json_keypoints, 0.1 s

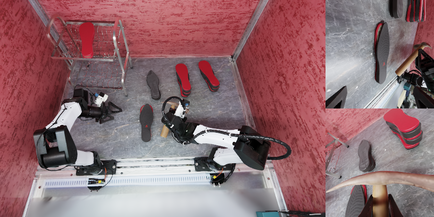R 267 -100 121, 86 10 -49, -16 -87 -46, 22. L 253 206 123, 16 -78 -61, 6 -61 79, 94. Camera -148 -24 955, 46 -2 -89, -4 -100 1
{"right": {"points": [163.2, -111.2, 180.4, 270.4, -81.1, 131.0, 263.5, -118.0, 111.5]}, "left": {"points": [233.8, 299.8, 195.5, 256.3, 171.7, 168.0, 249.3, 241.1, 77.2]}}

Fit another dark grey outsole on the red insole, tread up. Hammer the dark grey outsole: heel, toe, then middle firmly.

{"right": {"points": [185.6, -168.0, 179.9, 272.6, -158.7, 97.0, 268.9, -181.1, 93.8]}, "left": {"points": [242.4, 241.6, 218.6, 252.7, 128.8, 148.7, 238.8, 224.6, 86.7]}}
